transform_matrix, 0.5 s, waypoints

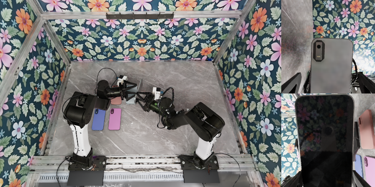R 331 24 167, 55 84 -3, -3 -1 -100, 72. L 383 45 164, 13 -99 0, 3 0 100, 94. Camera -121 10 970, 51 0 -86, -1 -100 -1
right matrix: 0.836 -0.033 0.548 0.331 -0.548 -0.009 0.836 0.024 -0.023 -0.999 -0.026 0.167; gripper: 0.072
left matrix: 0.991 0.028 0.131 0.383 0.131 0.002 -0.991 0.045 -0.028 1.000 -0.002 0.164; gripper: 0.094

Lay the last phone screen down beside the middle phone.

right matrix: 0.836 -0.032 0.548 0.331 -0.548 -0.008 0.836 0.023 -0.022 -0.999 -0.025 0.167; gripper: 0.055
left matrix: 0.991 0.025 0.130 0.377 0.130 0.000 -0.992 0.027 -0.025 1.000 -0.003 0.166; gripper: 0.095
